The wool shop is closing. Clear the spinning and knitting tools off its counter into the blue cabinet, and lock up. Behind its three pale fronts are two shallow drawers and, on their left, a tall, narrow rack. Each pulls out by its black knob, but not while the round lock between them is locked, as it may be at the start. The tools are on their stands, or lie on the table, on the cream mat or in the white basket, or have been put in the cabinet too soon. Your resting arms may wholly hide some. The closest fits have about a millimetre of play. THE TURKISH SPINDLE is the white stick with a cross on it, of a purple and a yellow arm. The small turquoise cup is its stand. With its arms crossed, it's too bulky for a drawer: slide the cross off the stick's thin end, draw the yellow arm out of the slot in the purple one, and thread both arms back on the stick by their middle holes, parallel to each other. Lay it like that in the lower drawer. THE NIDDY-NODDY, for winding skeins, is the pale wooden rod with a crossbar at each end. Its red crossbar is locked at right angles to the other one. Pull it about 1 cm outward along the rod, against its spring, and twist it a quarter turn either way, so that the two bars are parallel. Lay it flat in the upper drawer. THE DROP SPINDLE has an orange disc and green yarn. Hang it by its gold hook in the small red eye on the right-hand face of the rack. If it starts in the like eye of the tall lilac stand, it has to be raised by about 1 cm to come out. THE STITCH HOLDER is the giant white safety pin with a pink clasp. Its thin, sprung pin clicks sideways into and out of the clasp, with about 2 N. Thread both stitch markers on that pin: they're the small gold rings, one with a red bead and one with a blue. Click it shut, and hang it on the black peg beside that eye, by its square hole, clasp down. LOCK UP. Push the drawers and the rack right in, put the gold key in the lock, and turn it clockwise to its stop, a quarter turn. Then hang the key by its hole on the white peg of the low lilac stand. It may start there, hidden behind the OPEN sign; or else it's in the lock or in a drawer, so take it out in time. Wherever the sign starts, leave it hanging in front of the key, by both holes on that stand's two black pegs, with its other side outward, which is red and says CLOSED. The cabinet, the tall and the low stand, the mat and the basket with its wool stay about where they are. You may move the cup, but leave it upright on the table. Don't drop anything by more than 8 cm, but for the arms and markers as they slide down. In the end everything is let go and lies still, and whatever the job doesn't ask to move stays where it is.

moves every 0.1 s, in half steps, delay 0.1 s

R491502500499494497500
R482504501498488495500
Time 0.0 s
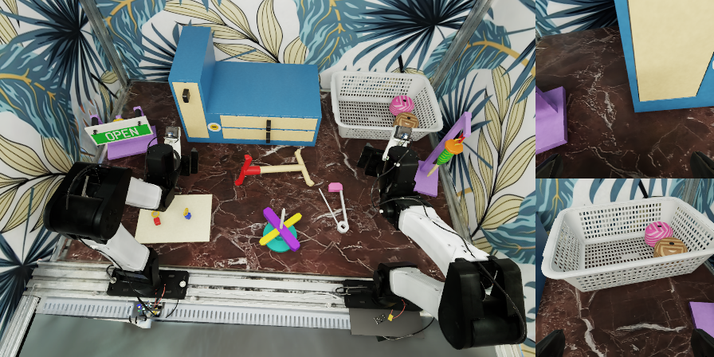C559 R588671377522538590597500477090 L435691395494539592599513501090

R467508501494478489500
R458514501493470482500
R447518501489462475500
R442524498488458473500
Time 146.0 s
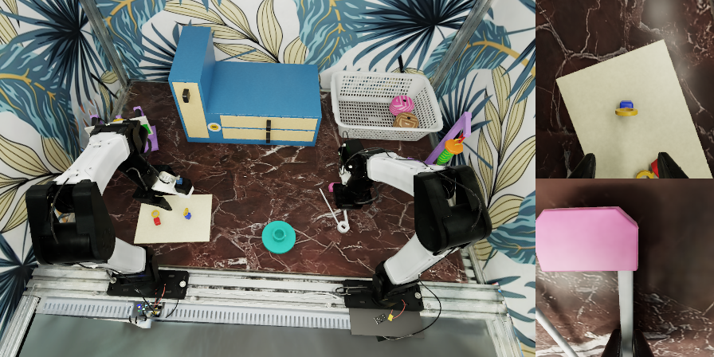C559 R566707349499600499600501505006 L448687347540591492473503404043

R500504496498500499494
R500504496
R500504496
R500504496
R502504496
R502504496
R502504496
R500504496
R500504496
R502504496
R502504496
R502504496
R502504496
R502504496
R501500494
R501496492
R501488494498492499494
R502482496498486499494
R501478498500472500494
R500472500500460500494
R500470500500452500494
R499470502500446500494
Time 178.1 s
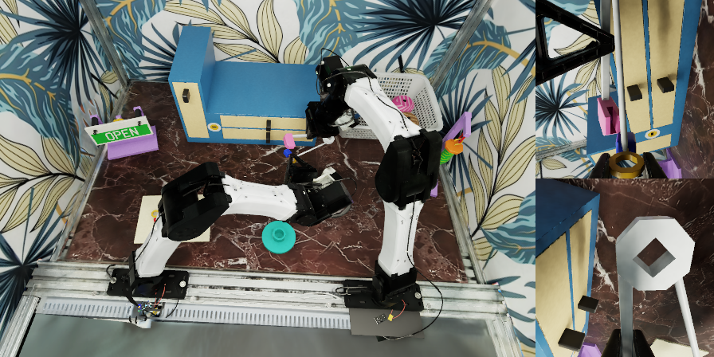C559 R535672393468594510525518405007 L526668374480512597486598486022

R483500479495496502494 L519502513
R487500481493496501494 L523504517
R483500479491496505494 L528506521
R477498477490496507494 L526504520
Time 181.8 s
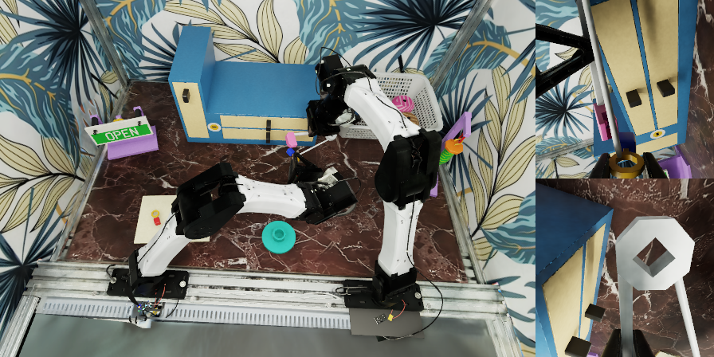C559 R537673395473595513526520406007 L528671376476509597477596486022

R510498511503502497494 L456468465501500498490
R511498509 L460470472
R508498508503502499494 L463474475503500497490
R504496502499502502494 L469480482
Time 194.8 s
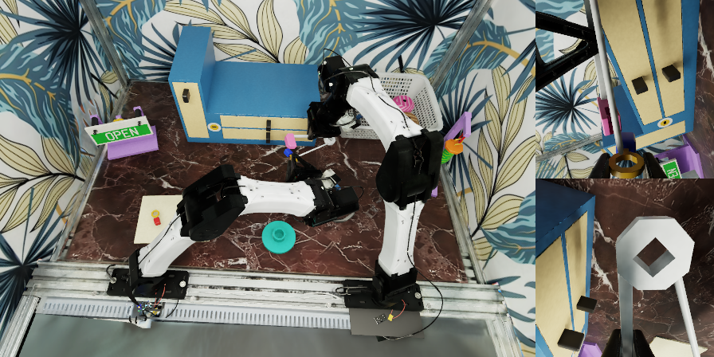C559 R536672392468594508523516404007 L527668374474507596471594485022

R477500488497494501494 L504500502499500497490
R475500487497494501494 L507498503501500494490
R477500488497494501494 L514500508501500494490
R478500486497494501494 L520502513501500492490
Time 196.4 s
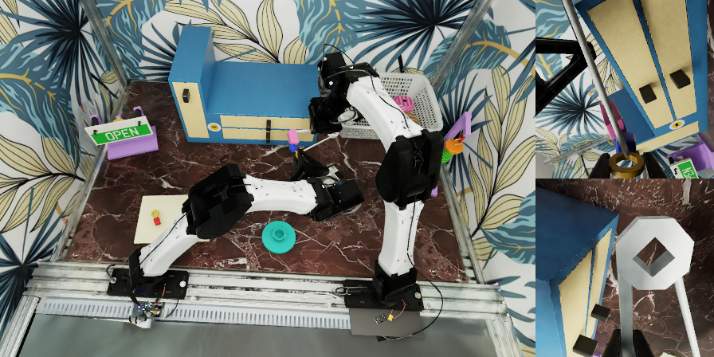C559 R539671396474595516525523406006 L532669378472502596461591486022

R459510454478494514494 L526512509495506476490
R459510454478494514494 L526512509493506475490
R459510454478494514494 L526512509493506475490
R459510454478494514494 L526512509493506475490
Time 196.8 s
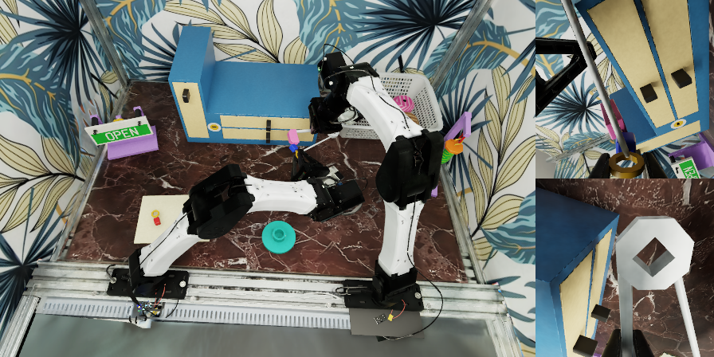C559 R539671396474595517525523406006 L532669378471501596460591487022

R459510454478494514494 L526512509493506475490
R459510454478494514494 L526514509493506475490
R459510454478494514494 L526514509493506475490
R459510454478494514494 L525514509493506475490
R459510454478494514494 L525512509493506475490
R459510454478494514494 L525512509493506475490
R500500500500500500494 L500500500500500500490
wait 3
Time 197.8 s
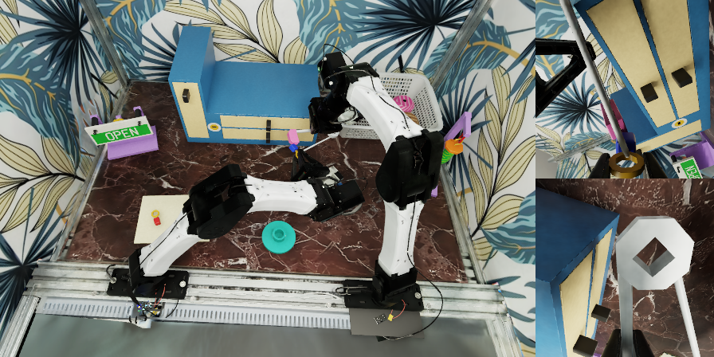C559 R539671396474595517525523406007 L532669378471501596459590487022

hold
hold
hold
hold
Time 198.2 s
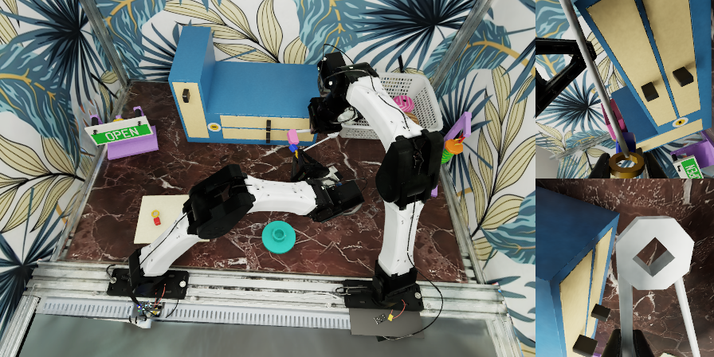C559 R538671396474595517525523406006 L531669378471500596459590488022

hold
hold
L491506496491502511490
L478510490487502525490
L478508486488502512490
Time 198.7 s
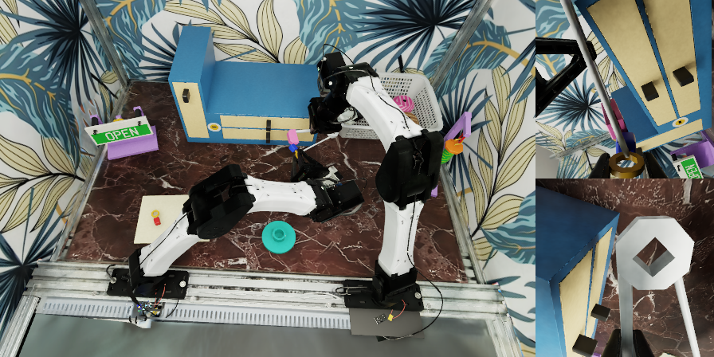C559 R538671396474595516525523406007 L531669377471499596457590488022

R504500500 L480504485491502496490
R511502505 L482508486487500479490
R513502506 L483510484482500470490
R514500508 L483510484475500467490
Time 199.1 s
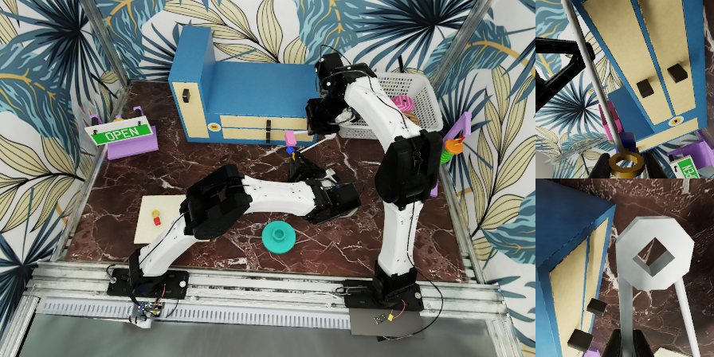C559 R536671395472595514526522406007 L529668376473507596465592484022

R515500511503504497494 L481516483472500470490
R514502508 L481514483466500472490
R507500510503502499494 L483502484464502467490
R505500504499502502494 L486496483465502465490
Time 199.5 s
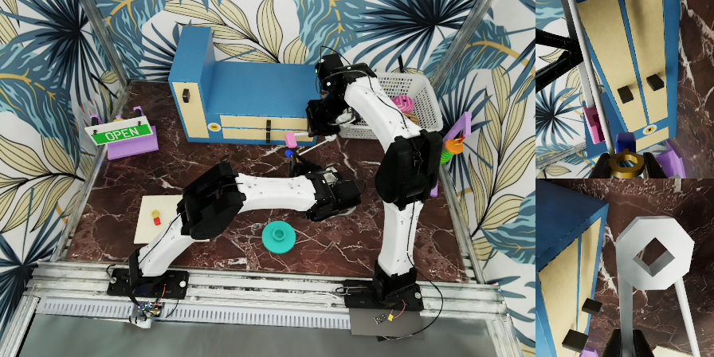C559 R537671393472595512526520406007 L528670375476525594483594471022

R503502499496504505494 L485496485465502465490
R504502500496504505494 L488498488466502463490
R505504498493506506494 L488498488466500463490
R508504497493506506494 L490498489467500461490
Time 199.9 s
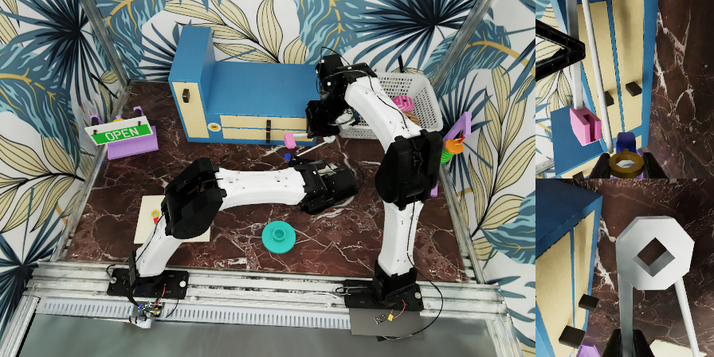C559 R536671392469595509525517405007 L526670373485545588499589455022

R507506499494506504494 L490496489467500461490
R506506501 L490494489469500462490
R507506505 L487490490472500464490
R508506508 L491488496477498468490
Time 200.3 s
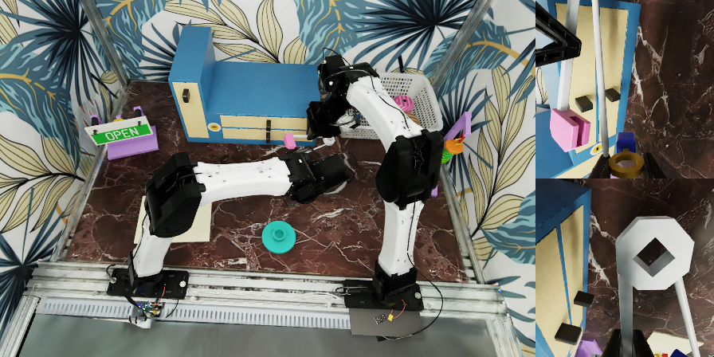C559 R536671391466594506524515404007 L524670373495560580516579441022

R509508508 L494490499482496472490
R510508511 L502492505489496480490
R510508511 L507496505492496488490
R509508510 L507496505496498494490
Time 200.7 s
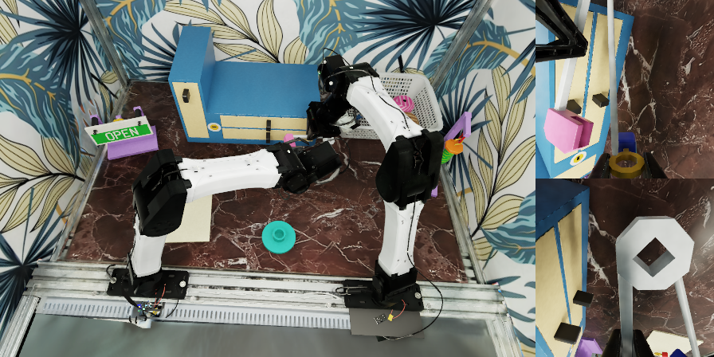C559 R536671391466594506523514404007 L524670373502567575525572435022

R507506510 L506494507
R504506506 L509492510
R505506504 L506492511
R503504503 L502496510
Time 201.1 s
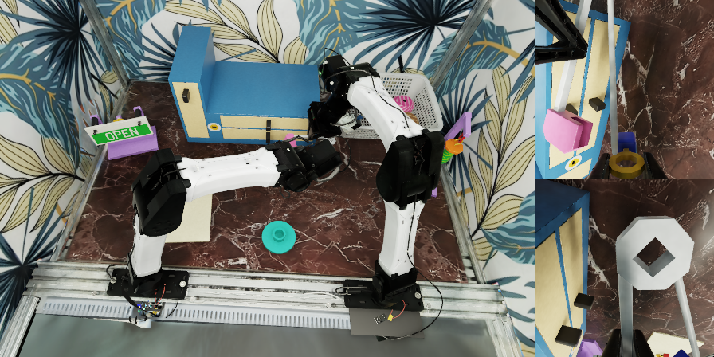C559 R536671391467594506523514404007 L526669374504567574526571434022

L499504508
L497506507
L497506507
L497506507
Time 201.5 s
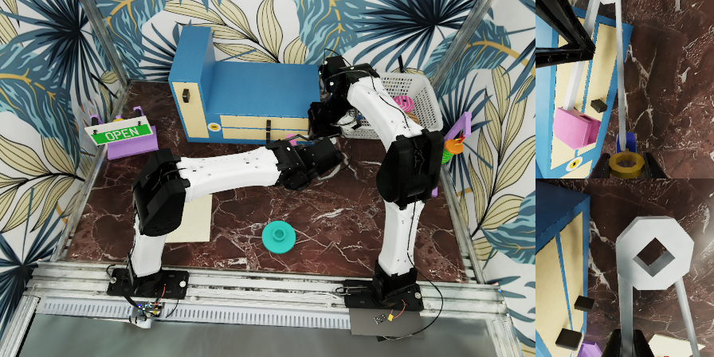C559 R537672391468594506523514404007 L526669374505567574527570434022

L495504507
L494502504
L495498502
L496498500
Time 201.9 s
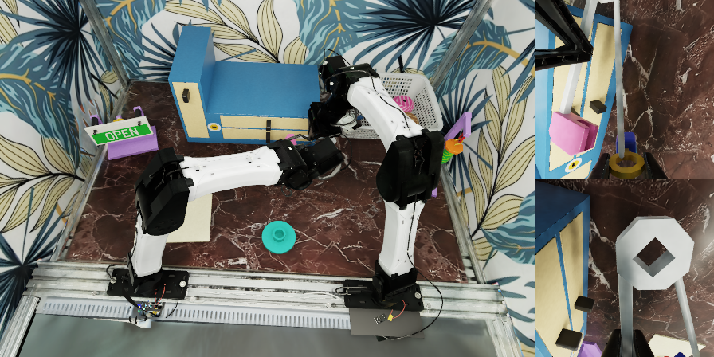C559 R537672391468594506523514404007 L526670375504568574527570434022

L496498500
L496500500
hold
hold
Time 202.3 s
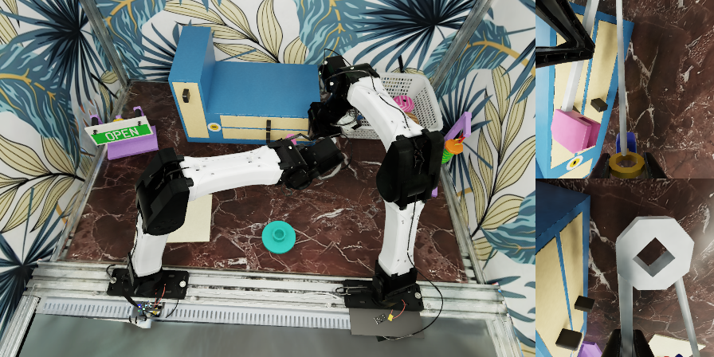C559 R537672391468594506523514404007 L526669375502567574527571435022

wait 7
R498502499
R495502498500498500494
R493502497
R489502495500496500494
R487502494
R485502494
R482502492500494500494
